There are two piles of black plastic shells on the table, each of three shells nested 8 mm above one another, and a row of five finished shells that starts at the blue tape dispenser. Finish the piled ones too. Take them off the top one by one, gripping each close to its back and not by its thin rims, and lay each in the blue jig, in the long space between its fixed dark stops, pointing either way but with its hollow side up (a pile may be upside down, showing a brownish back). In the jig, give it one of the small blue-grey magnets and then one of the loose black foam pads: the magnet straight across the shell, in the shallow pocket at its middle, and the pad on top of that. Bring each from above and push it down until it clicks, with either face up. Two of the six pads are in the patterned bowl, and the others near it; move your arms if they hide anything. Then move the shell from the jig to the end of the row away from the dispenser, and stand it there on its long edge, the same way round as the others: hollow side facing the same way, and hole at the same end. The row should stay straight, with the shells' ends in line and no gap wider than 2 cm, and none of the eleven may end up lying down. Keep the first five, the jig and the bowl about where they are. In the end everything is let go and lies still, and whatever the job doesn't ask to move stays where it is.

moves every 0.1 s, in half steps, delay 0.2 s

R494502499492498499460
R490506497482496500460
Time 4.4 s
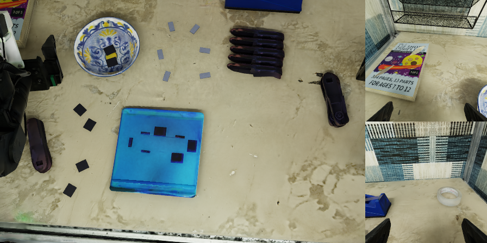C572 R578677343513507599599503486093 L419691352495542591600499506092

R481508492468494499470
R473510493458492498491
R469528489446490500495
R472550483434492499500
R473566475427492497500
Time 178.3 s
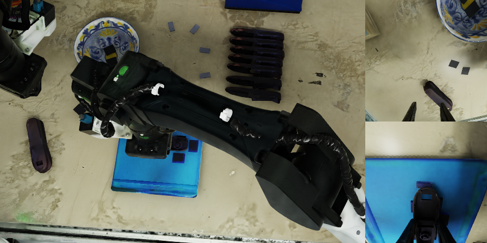C572 R478705308507600499511500599030 L424688328500600500590501456028

R500504502
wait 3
R500502502500502500513
R500502502500502500513
R500502502500502500508
hold
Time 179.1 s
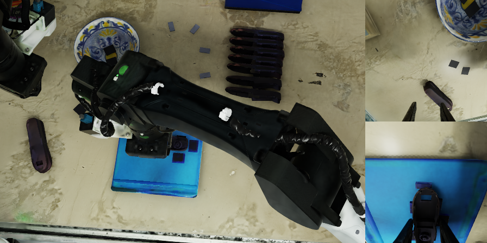C572 R478706309508600499511500599038 L424688328500600500590501456028

R498496498
R498496498
R494472501502500504500 L514494519500494502500
R490446503505500508500 L526488540502490502500
R492438501503500506500 L541480562504482502500
R498440498 L552476573506478501500
R505448493 L551476569506476503500
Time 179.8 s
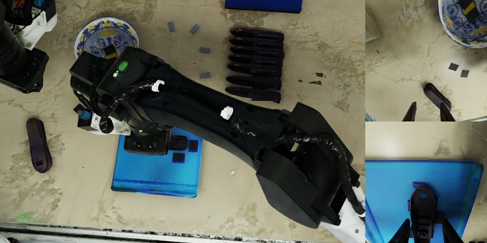C572 R476702310505600500512499599042 L427687333500600501591501459028

R523466492496504500496 L553482565506474503500
R537482492490508501500 L554486561504472504500
R545486491488510505500 L556488559504470502500
R550470499487516515500 L562492558504470502500
R552456501486520524500 L564496556504468502500
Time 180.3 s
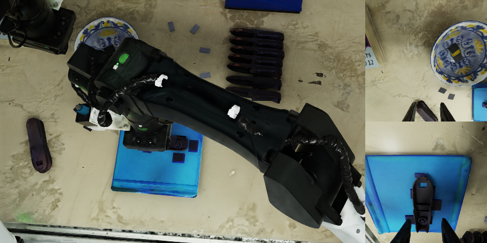C572 R479699309508600498513501599039 L437684346499600505595502470028

R548450499487520529500 L566498552504470502500
R546454497485520530500 L569504547504470502500
R546460495483520530500 L571506543504470502500
R542466494483520528500 L570508539506470501500
R543462492483518530500 L572514535506470501500
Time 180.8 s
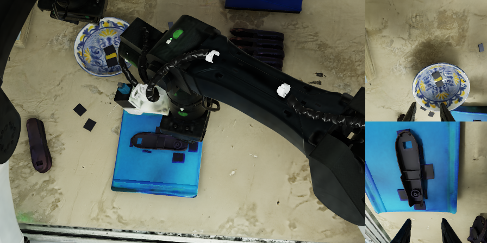C572 R493696311500599488527512596039 L450684358499600509599502486028

R541458492483518530500 L574518531506468499500
R539454490485516532500 L574520531506468499500
R539454492485516532500 L575530527506470499500
R543456490483518532500 L574536521506470499500
R539458488483516530500 L572540515506472499500
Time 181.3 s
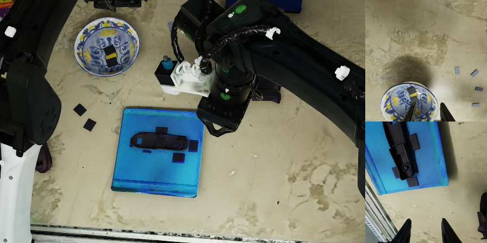C572 R505692312486597478540526588039 L466687366500599513600500501028

R541458486483516530500 L566550513506472499500
R541456484483516528500 L562558514506474499500
R540458480483514528500 L558562514508476499500
R524464477488508521500 L540544516508482499500
R524464475486510524500 L524532516508488499500
